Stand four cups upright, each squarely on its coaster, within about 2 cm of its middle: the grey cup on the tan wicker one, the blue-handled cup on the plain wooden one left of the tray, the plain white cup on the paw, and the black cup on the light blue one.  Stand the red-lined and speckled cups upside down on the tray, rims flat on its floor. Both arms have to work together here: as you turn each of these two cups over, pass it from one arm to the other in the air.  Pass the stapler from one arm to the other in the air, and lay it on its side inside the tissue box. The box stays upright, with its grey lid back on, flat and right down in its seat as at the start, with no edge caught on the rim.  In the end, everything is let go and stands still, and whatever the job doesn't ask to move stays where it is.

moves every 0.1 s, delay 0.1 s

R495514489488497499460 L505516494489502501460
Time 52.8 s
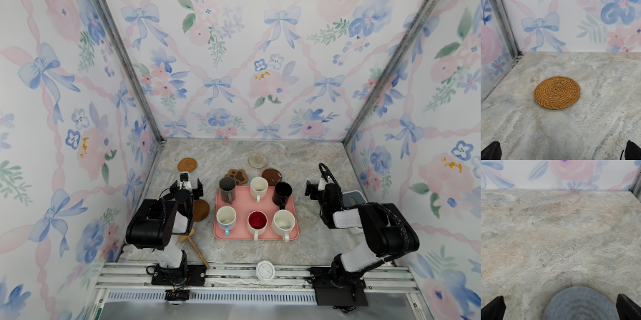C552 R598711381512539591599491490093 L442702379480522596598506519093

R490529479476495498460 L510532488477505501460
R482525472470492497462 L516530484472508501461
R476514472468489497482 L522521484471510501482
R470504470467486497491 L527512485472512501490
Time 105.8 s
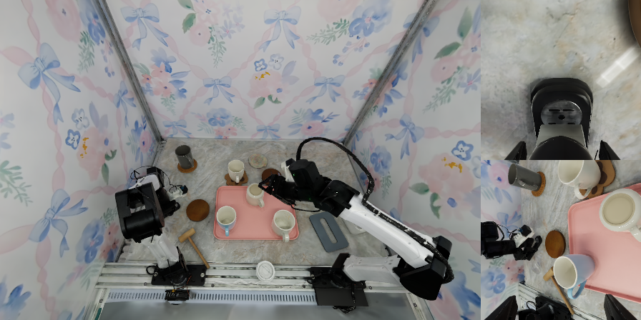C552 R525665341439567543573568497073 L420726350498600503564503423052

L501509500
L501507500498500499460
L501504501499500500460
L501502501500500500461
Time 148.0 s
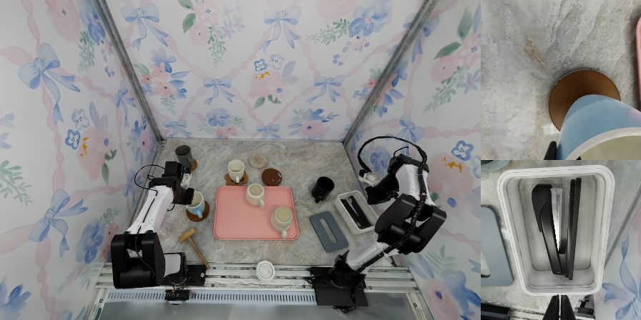C552 R641697344502600499597499526004 L446702354502595532599501489008

hold
R492505499502500499500 L497503504502500501493
R483510498504501498500 L495507507
R464519489504501498500 L495511507
R451521485505501497500 L496514503
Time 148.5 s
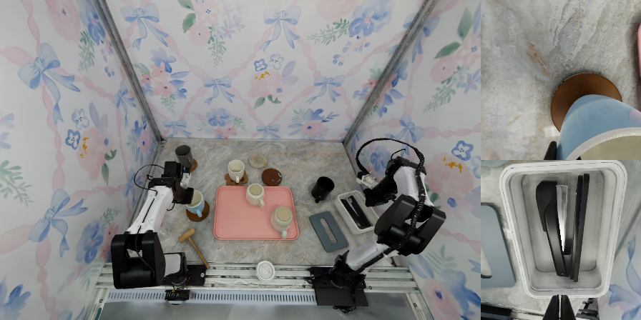C552 R636701341501600498596500526004 L445702355502594535599502490008

R442523480505502498500 L498518500
R440525478505503498500 L499519498
R446524479504504499500 L500516498497500499493
R452523481503504499500 L500512498497500499493
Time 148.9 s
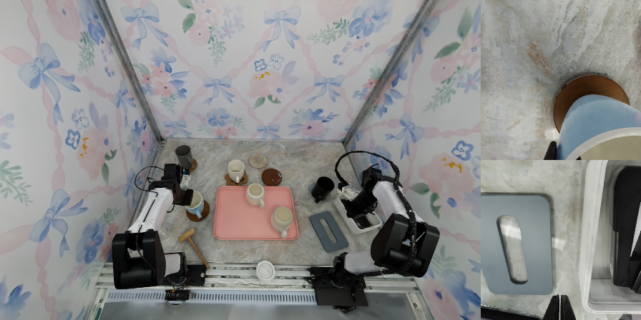C552 R617708333501600498595499530004 L444705355502594535599502489008

R465517486503504499500 L500508499497500500533
R472514487502503499500 L500507499498500500533
R485508493502504499500 L500508495496500500524
R493504498502504499500 L500510490493500500500
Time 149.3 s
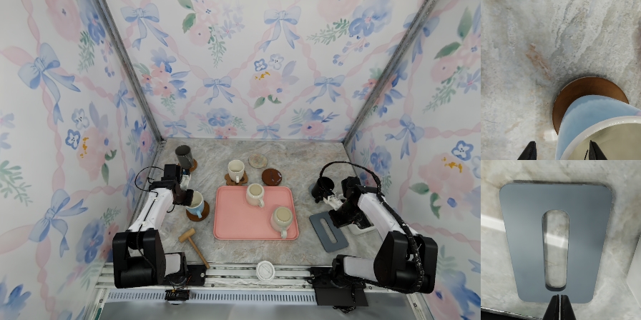C552 R604714326501600498595500532004 L444705356503593536599501489039

R499502502502503499500 L500503482491500500500
R500502502502502499500 L500495475489500500500
R500502501 L499483471490500500500
R500502501 L498473471491500501500
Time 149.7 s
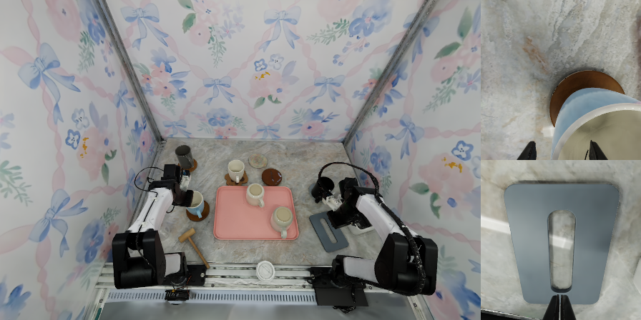C552 R604714326501600498596499529004 L445703353504595532599500489039

L498466473493500501500
L498464475492500501500
L498468484495500501500
L497473493497500501500
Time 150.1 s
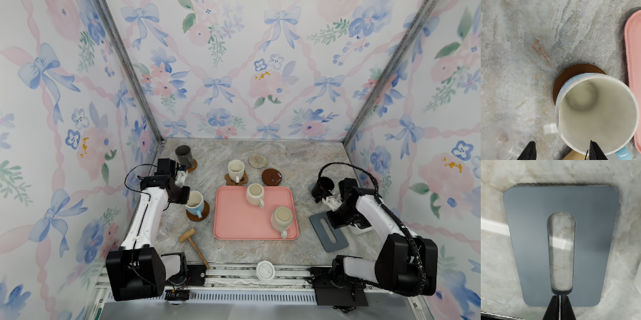C552 R603715326501600499596499529004 L444690350503594535599501490039

L498488493496500501500
L498499492495500501500
L499507490493500501500
L499508491493500501500
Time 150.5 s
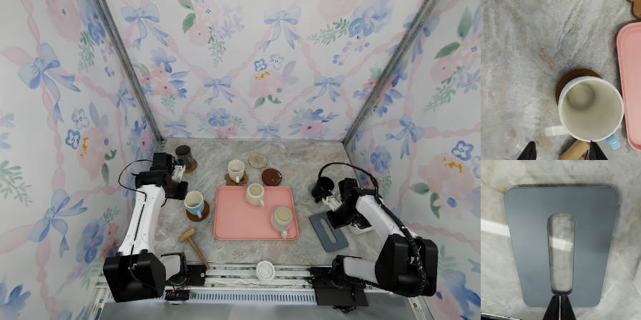C552 R603715327502600500596499529004 L444683351503593537599501490039

L499507492494500501500
L499507492494500501500
L499506494495500501500
L498505496496500501500
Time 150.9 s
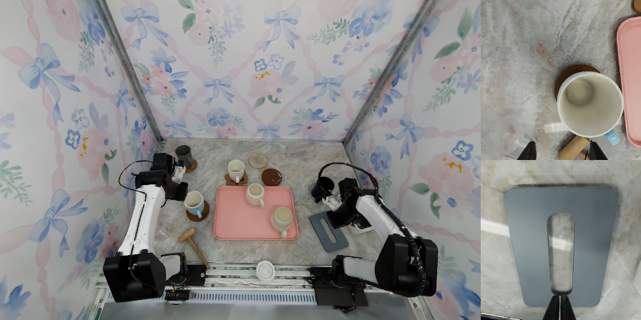C552 R603715327502600500596499529004 L444684349503594535599500489039

L498504498
L498502499
hold
hold
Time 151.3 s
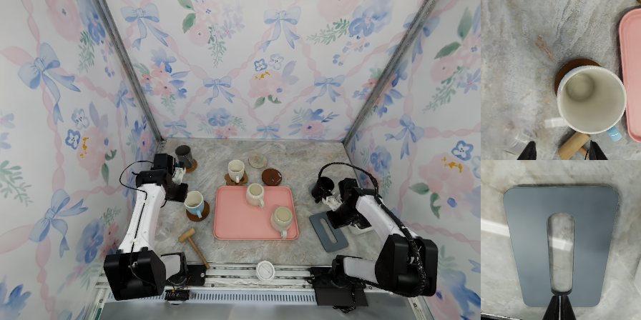C552 R603715327502600500596499529004 L444685349503595532599501489039

hold
hold
R501511507504500500500
R502522515507500499500
R502530513506500499500
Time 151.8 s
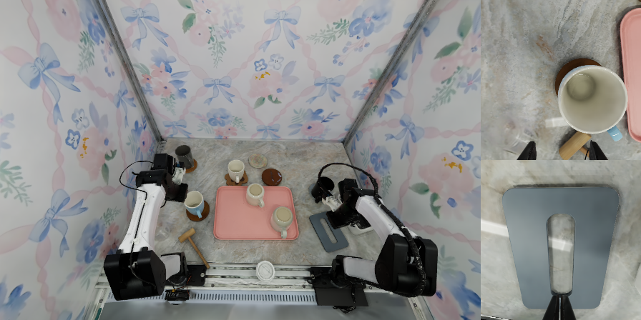C552 R603716327502600500596498529004 L443685349502595532599501489039

R502532512505500500500
R502529508502500500500
R501525506
R501519504501500500500
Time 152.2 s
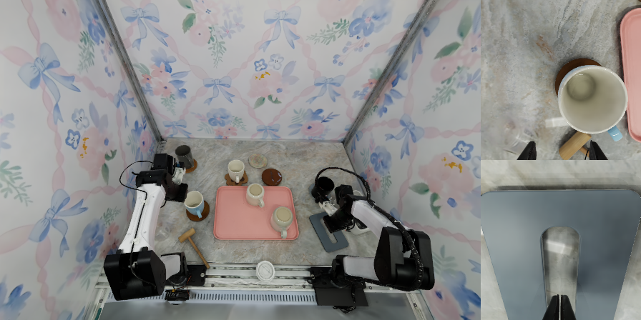C552 R604726327502600501596498529004 L443685349502595532599501489039

R501516502500500500500
R501510500499500500500
R501506499498500500500
R501504500
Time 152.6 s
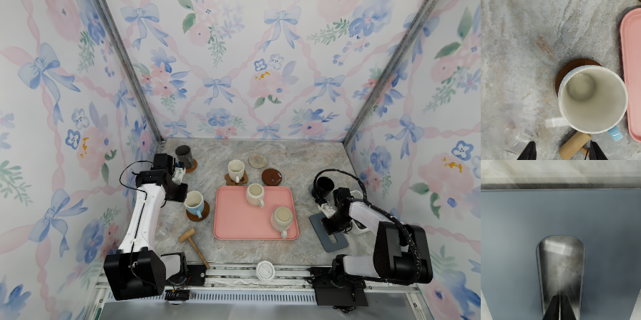C552 R604730326502600501596498529004 L443685349502595532599501489039

R501504500
R501503500
R501503500
R500503500499500500507
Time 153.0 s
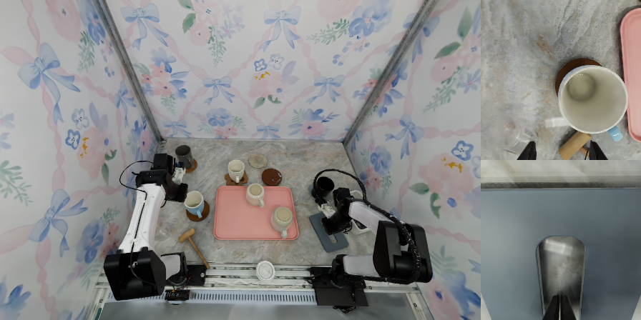C552 R604730326502600501596498529004 L443685349502595532599501489039

R500503500499500500507
R500503500499500500519
R499503499499500501516
R498503499499500502508
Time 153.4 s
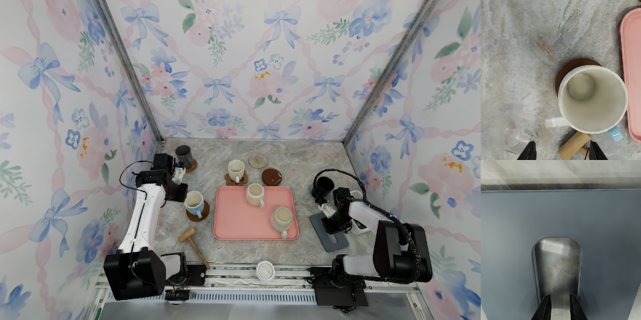C552 R604730327504600501596496529019 L443685349502595532599501489039

R498503498499500502505
R497504494496500502505
R496504489494499502505
R496492483492499503505
R496479476489500503505
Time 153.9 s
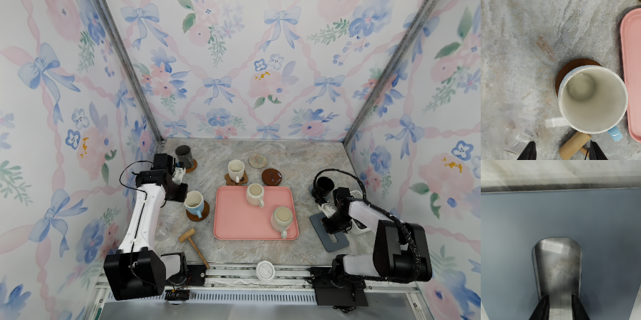C552 R604730326504600500596496529020 L443685349502595532599501489039

R498460480490499503505
R502443492495498502505
R518438516504498500505
R532441529509498498505
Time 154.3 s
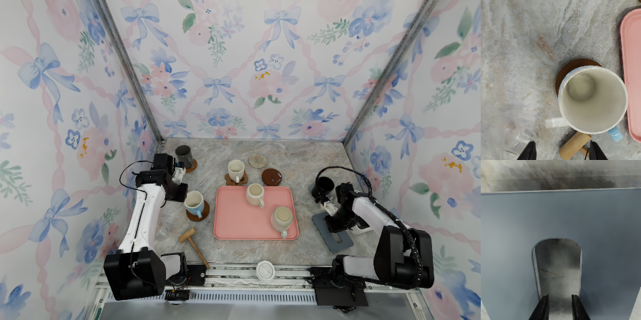C552 R605719325503600495595499530020 L443685349502595532599501489039

R548460538510498496505
R557476544511496494505
R559493541507496494505
R558498540507495494505
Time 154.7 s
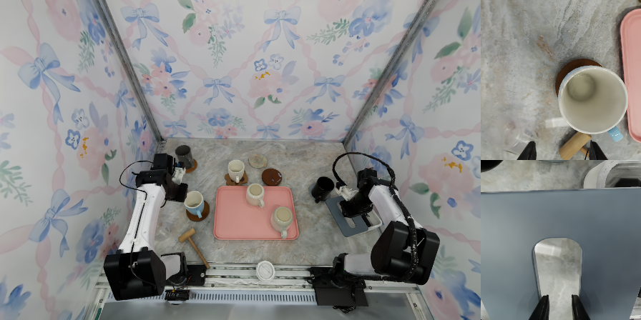C552 R620708337506600505596493527020 L443685349502595532599501489039

R552499536506496495505
R546500532505496496505
R536500526504497497505
R529500522504498498505
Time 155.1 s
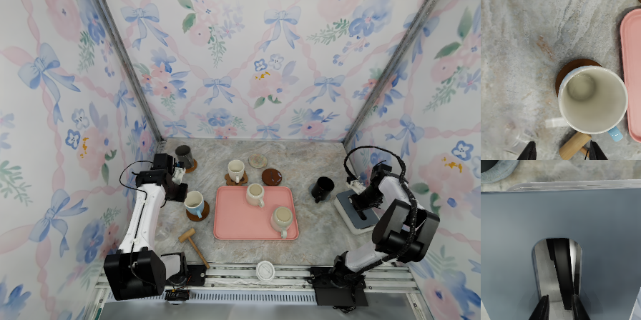C552 R637711346509599507596490528020 L443685349502595532599501489039

R519500514504498498505
R511501509504499498505
R505502505503499499505
R503505502502499499505
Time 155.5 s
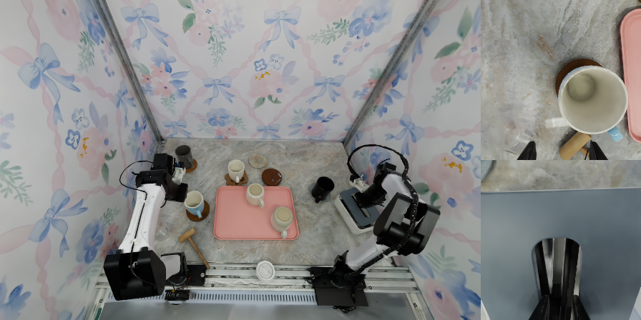C552 R641712349510599509595488528020 L443685349502595532599501489039

R501506499501499500505
R500506497500500500505
R501503499501500500505
R501500500501500500505
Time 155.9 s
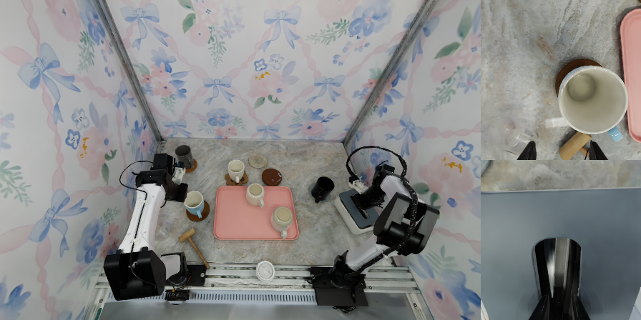C552 R640715348509599508595489529020 L443685349502595532599501489039

R502498501502500500505
R502498502502500500505
R502498502502500500505
R502498502501500500505
R502498501501500500505
R502498501501500500505
R502498501501500500505
R502498501501500500505
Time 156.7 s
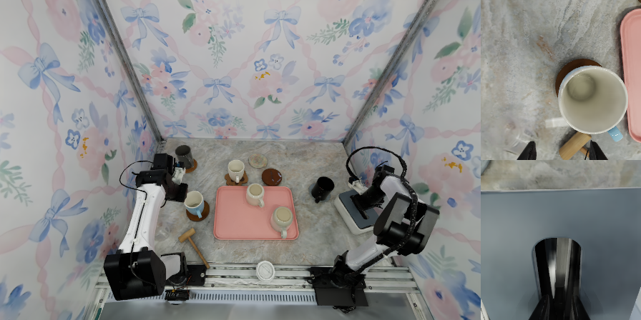C552 R640715348509599508595489529020 L443685349502595532599501489039

R502498501501500499505
R502498501501500499505
R501498501501500499505
R501498501501500499505
R501498501501500499505
R501498501501500499505
R501498501500500499505
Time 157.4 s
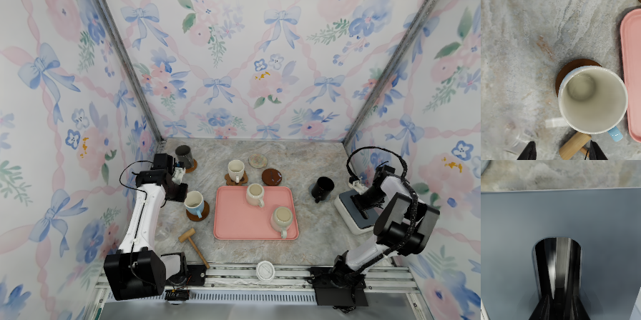C552 R640715348509599509595489529020 L443685349502595532599501489039

R500498501500500499505
R500499500500500499505
R500499500500500500505
R500499500500500500505
R501496500500501499505
R502494500501502498505
R501494499501502498505
R500496499500502499505
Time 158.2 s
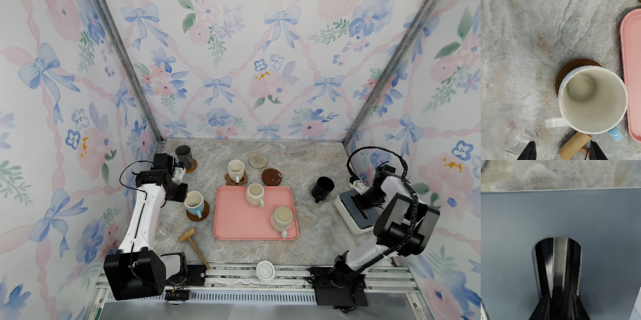C552 R641714348511599510595487529020 L443685349502595532599501489039

R498499498499502500505
R497501496499502501505
R495501495499502502505
R493502493499502502505
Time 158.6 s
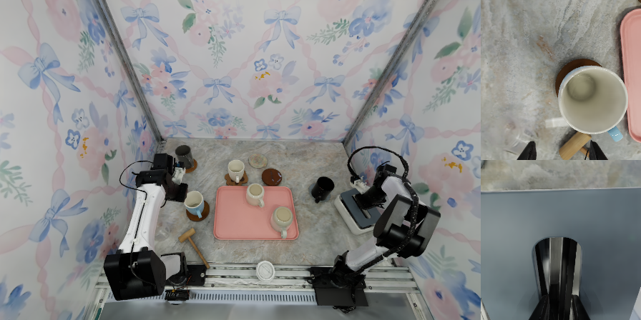C552 R641713348512599511595485528020 L443685349502595532599501489039

R492503491499502502505
R492504490499502502505
R493504491499501502505
R494504492499501502505
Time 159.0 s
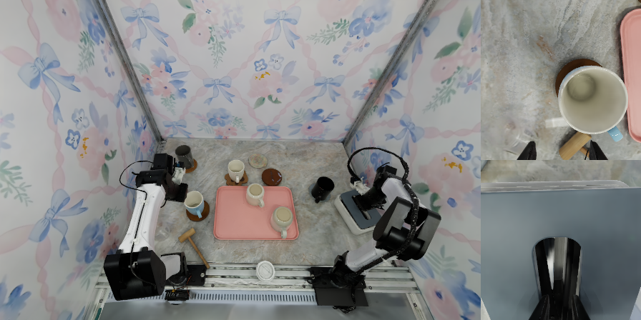C552 R640712346512599511595485528020 L443685349502595532599501489039

R495504494499501502505
R495504495498501502505
R496504495498501502505
R496504495498501502505
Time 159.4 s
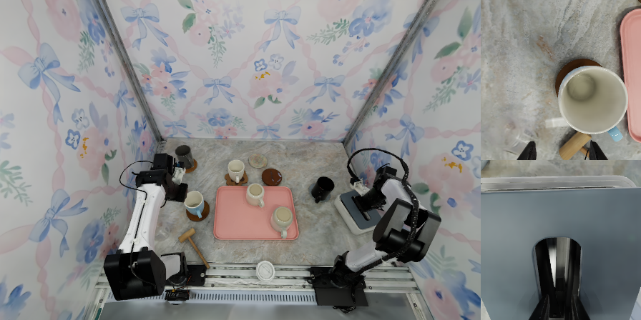C552 R640712345513599511595485528020 L443685349502595532599501489039

R496506496499501502505
R497507497499501502505
R496508496499501502505
R496509496498501502505
R495511495497501503505
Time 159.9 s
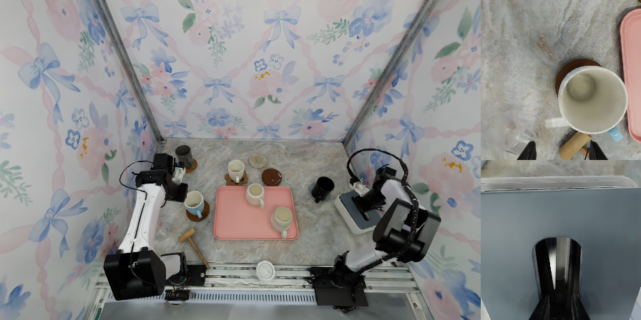C552 R640713345513598512595484528020 L443685349502595532599501489039

R495512494495501505505
R494514494493501506505
R494516493492501507505
R494515493491501508505
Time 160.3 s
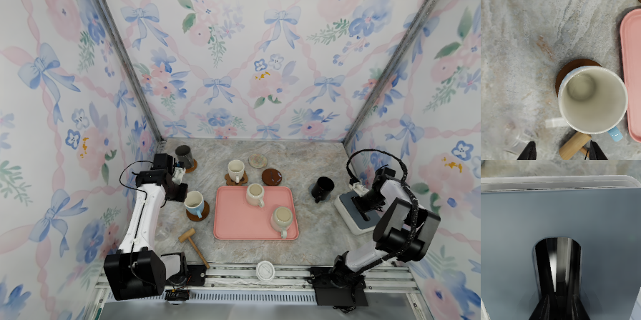C552 R640715345512599510595486528020 L443685349502595532599501489039

R494513493490501508505
R494511494490501508505
R494510494491501508505
R496508497493501507505
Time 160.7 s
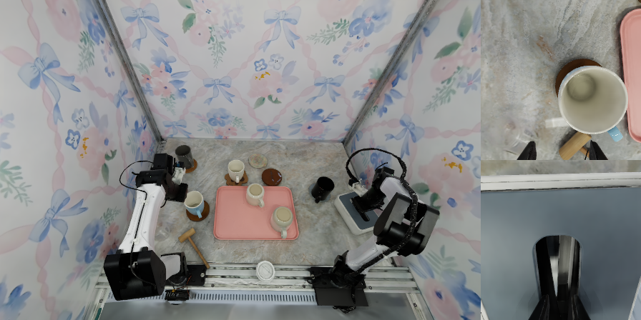C552 R640716345509599505595490529021 L443685349502595532599501489039

R497507499494501506505
R497507499495501506505
R497507498496501505505
R497506498497501504505
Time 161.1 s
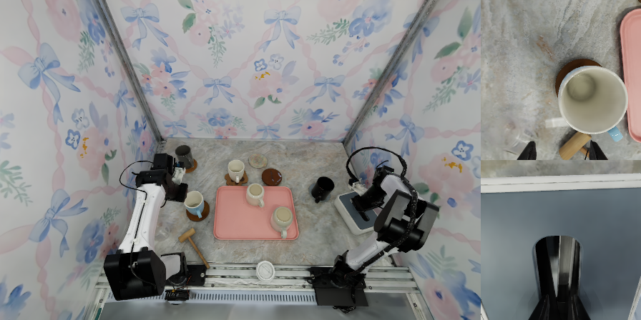C552 R640716346506600502596493528021 L443685349502595532599501489039

R497506498497501504505
R496506498497501504505
R496506498497501504505
R497506498497501503505
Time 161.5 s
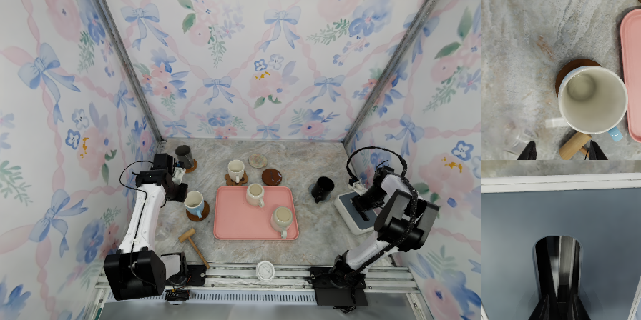C552 R640717346506600502596494528021 L443685349502595532599501489039

R497505498498500503505
R497504498498500502505
R497504498499500502505
R497504498499500502505
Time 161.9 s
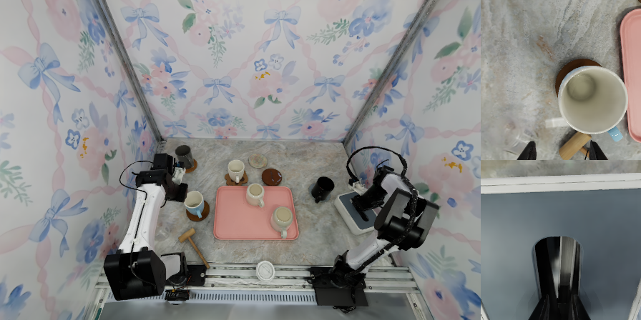C552 R640717346504600501596496528021 L443685349502595532599501489039

R497504498499500502505
R498500499500500501487
R500496500500500500487
R500495500501500500493
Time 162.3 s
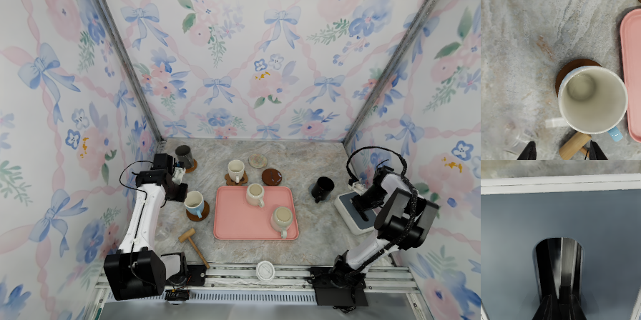C552 R639718345503600500596497528007 L443685349502595532599501489039

R501493500
R502493501
R500500500500500500500
hold
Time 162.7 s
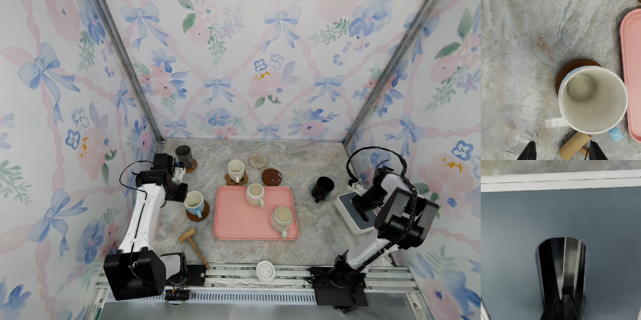C552 R639718345502600500596498528007 L443685349502595532599501489039

hold
R501498500
R501496501
R501496501
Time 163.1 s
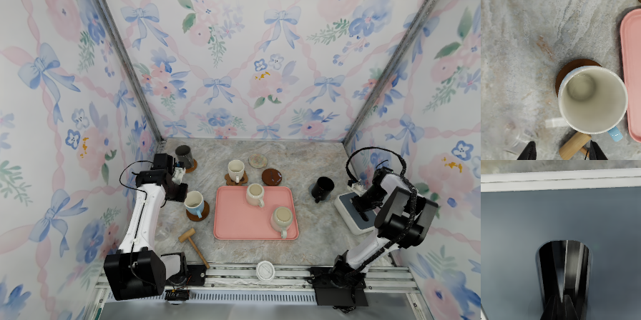C552 R639719345502600499596499528007 L443685349502595532599501489039

R497487495498500501500
R494477489496500502500
R494465490496499502500
R495456491
R497452494500498500500
